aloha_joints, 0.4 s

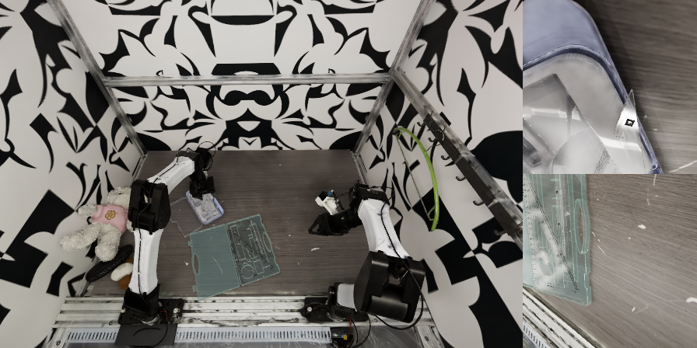R joints -13 78 60 -77 -38 -27, 217 -250 154, 7 61 -79, 23 -78 -58, 40. L joints -13 134 112 -66 4 -25, 439 178 39, 0 -9 -100, 19 -98 9, 47. Camera -117 -59 889, 62 0 -78, -1 -100 0
[-0.229, 2.331, 1.957, -1.144, 0.074, -0.428, 0.53, -0.230, 1.367, 1.040, -1.336, -0.659, -0.477, 0.45]

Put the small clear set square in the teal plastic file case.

[-0.229, 2.329, 1.929, -1.107, 0.079, -0.428, 0.52, -0.230, 1.367, 1.040, -1.336, -0.659, -0.478, 0.45]
